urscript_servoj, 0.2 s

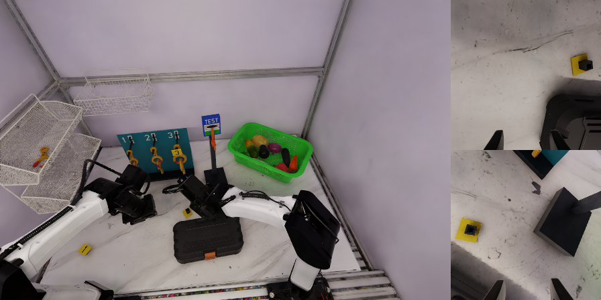R joints 52 95 69 -30 25 -3, 304 -13 131, 63 13 -77, 62 -69 39, 38. L joints -25 77 61 -59 3 -40, 249 182 128, 21 -14 -97, 24 -95 19, 36. Camera -126 -65 822, 69 -5 -72, -8 -100 -1
servoj([0.9130, 1.6662, 1.1979, -0.5179, 0.4364, -0.0600]) # right
rq_move(149) # right
servoj([-0.4334, 1.3451, 1.0716, -1.0369, 0.0437, -0.7057]) # left
rq_move(154) # left

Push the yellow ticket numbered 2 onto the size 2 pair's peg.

servoj([0.9082, 1.8312, 1.3566, -0.6247, 0.2901, 0.1329]) # right
rq_move(152) # right
servoj([-0.4267, 1.3346, 1.0684, -1.0181, 0.0505, -0.6710]) # left
rq_move(153) # left
